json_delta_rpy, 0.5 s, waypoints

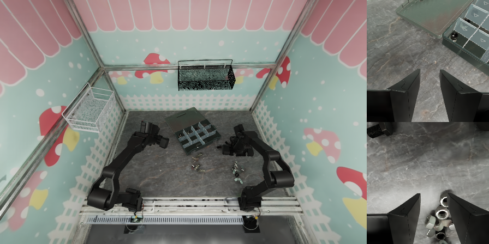R 271 -294 63, 5 1 -100, -7 -100 -2, 32. L 355 195 156, 61 -29 -74, -42 -91 1, 23. Camera -128 38 895, 64 0 -77, -1 -100 0

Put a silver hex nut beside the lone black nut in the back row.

{"right": {"position": {"x": -26.2, "y": -24.0, "z": -5.7}, "rotation": {"roll": -0.7, "pitch": 2.3, "yaw": -3.4}}, "left": {"position": {"x": -0.1, "y": 0.6, "z": -0.2}, "rotation": {"roll": 0.3, "pitch": 0.0, "yaw": -0.2}, "grip": 0.28}}
